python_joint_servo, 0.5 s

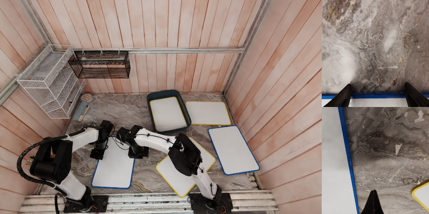R joints 59 124 102 -68 0 62, 214 51 51, -1 -1 -100, -5 -100 1, 0. L joints -13 97 52 -48 -20 -99, 264 306 14, 2 35 -94, 100 -7 0, 80. Camera -114 -60 881, 64 -1 -77, -2 -100 0
right.servo_j([1.036, 2.173, 1.776, -1.189, 0.007, 1.081])
right.gripper.move(0.000)
left.servo_j([-0.223, 1.688, 0.913, -0.836, -0.350, -1.730])
left.gripper.move(0.080)

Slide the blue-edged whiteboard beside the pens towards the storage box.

left.servo_j([-0.214, 1.624, 0.955, -0.934, -0.245, -1.725])
